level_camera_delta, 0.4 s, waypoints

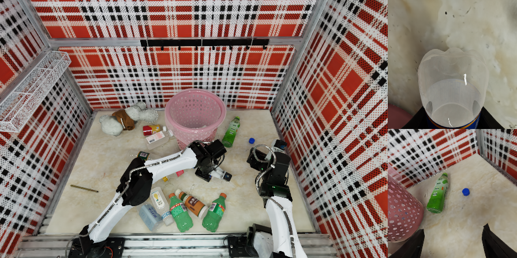R 279 702 442, 6 43 90, 90 38 -24, 71. L 69 845 428, 20 96 18, -47 26 -84, 50. Camera 878, 0 77 64, 100 0 0

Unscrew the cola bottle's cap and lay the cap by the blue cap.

R500500500500500500501 L498472493500500500459
